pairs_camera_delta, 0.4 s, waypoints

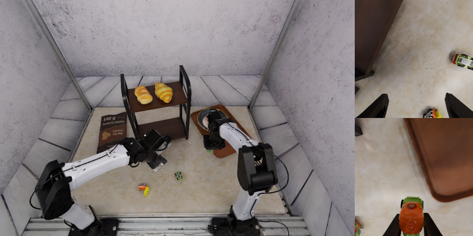R 178 160 913, -6 54 84, 100 3 5, 27. L -99 190 824, 20 30 93, 69 64 -35, 75. Camera 886, -1 -66 -75

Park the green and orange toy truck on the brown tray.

R: position x=+140 y=-47 z=+48 rotation rx=+3.3 ry=-12.9 rz=-10.2 grip=-11 | L: position x=+100 y=+57 z=+8 rotation rx=-18.9 ry=+0.3 rz=+20.2 grip=-1
